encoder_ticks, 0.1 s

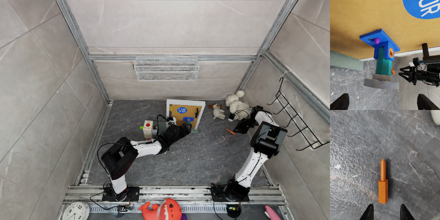R joints -28 122 95 -57 -17 -78, 401 -467 57, 21 22 -95, 77 -64 2, 34. L joints -50 102 55 25 -4 -69, 341 -76 163, 66 -66 -36, -3 -51 86, 83. Camera -120 63 901, 64 0 -77, 0 -100 0
1726,3441,3129,1396,1851,1157,34,1482,3203,2669,2336,2005,1265,83

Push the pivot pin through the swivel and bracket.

1724,3448,3123,1390,1874,1156,32,1482,3203,2669,2336,2005,1265,83
